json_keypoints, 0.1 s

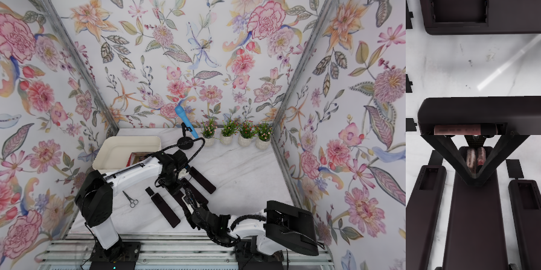R 166 1 79, 62 61 -50, 71 -71 1, 47. L 246 84 97, 0 0 -100, -71 -70 0, 58. Camera -112 -68 870, 68 0 -73, 0 -100 0
{"right": {"points": [92.0, -71.9, 138.3, 142.7, 24.9, 78.5, 189.9, -22.4, 79.2]}, "left": {"points": [246.3, 84.7, 217.2, 218.8, 57.1, 97.3, 274.0, 111.5, 97.1]}}

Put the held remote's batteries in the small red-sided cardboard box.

{"right": {"points": [92.7, -71.5, 139.6, 159.8, 9.3, 80.5, 174.8, -6.0, 80.6]}, "left": {"points": [246.3, 84.7, 217.0, 220.8, 59.0, 97.1, 272.0, 109.6, 96.9]}}
